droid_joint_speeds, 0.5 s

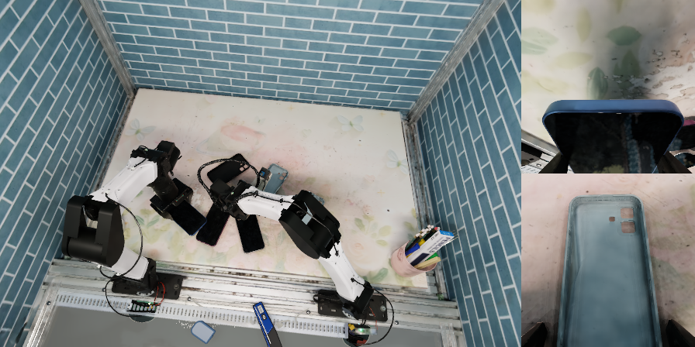R joints 58 130 90 -46 45 84, 329 -4 14, 63 -33 -70, -47 -88 0, 94. L joints -6 89 59 -67 12 -61, 221 245 73, -14 -18 -97, 82 -58 -1, 71. Camera -128 -24 988, 48 3 -88, 10 -100 2

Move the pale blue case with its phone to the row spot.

[0.00, 0.01, 0.02, -0.01, 0.01, 0.02, 0.33, 0.00, 0.00, 0.00, 0.00, 0.00, 0.00, 0.35]
